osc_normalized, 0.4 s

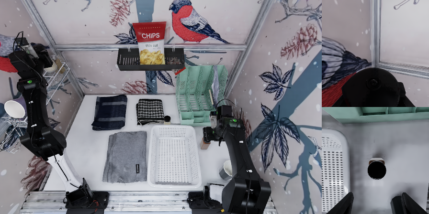R 268 -331 175, 31 0 -95, 1 -100 0, 66. L 561 539 490, 95 32 5, 32 -95 -1, 54. Camera -121 -63 896, 63 0 -77, 0 -100 0

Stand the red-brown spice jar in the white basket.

[0.000, 0.000, 0.000, 0.000, 0.000, 0.000, -0.52, -0.002, -0.007, 0.011, 0.000, -0.005, -0.002, -0.10]
